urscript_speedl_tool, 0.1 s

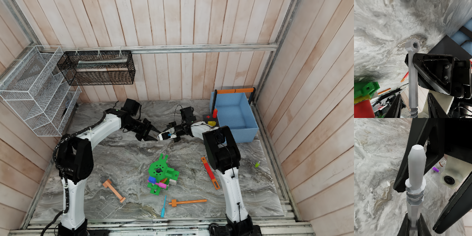R -107 830 561, -91 42 2, -27 -62 74, 12. L -120 786 530, 75 66 -1, 50 -55 67, 35. Camera 903, -2 78 63, 100 3 0

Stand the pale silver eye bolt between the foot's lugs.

speedl(in_tool([0.000, 0.000, 0.000, 0.00, 0.00, 0.00]), a=5) # right
rq_move(255) # right
speedl(in_tool([0.003, 0.002, -0.001, 0.00, 0.00, 0.00]), a=5) # left
rq_move(162) # left
